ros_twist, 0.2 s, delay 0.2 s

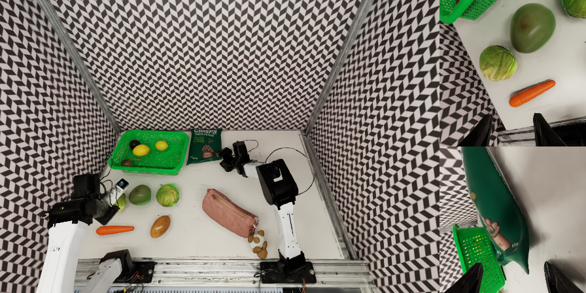R 512 -46 39, 56 64 -52, -37 -38 -85, 66. L 181 365 185, 40 23 -89, -46 -79 -41, 46. Camera -110 -61 890, 64 1 -77, 0 -100 -1

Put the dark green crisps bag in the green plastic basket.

right_twist: {linear: {x: 0.023, y: 0.028, z: -0.005}, angular: {x: 0.05, y: -0.06, z: 0.01}}
right_gripper: {position: 0.050}
left_twist: {linear: {x: 0.000, y: 0.000, z: 0.000}, angular: {x: 0.00, y: 0.00, z: 0.00}}
left_gripper: {position: 0.047}
